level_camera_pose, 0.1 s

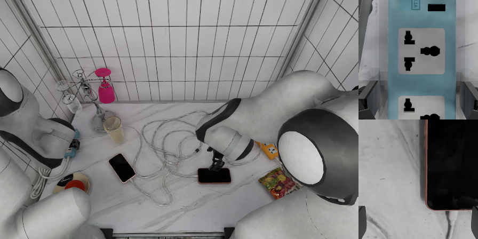R 131 810 431, -30 95 0, -1 0 -100, 85. L -556 871 527, -4 97 25, 99 0 16, 65. Camera 892, -1 78 63, 100 1 0
R533703358470595500499500400085 L361718382496597525599500516065

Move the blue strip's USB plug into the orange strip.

R533703358470595500498500400085 L361717381497597525599500516065
